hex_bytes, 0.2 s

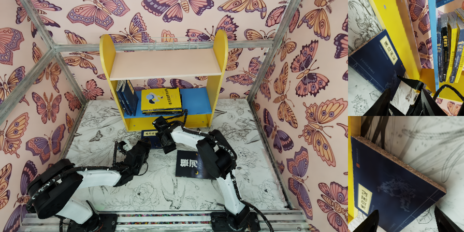R -67 851 507, -21 92 34, 45 40 -80, 76. L -150 771 463, 16 38 91, 28 -90 32, 45. Camera 882, -1 77 64, 100 1 0

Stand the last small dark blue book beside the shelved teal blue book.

7FE8057F98008008003337637307F57E17B2660841
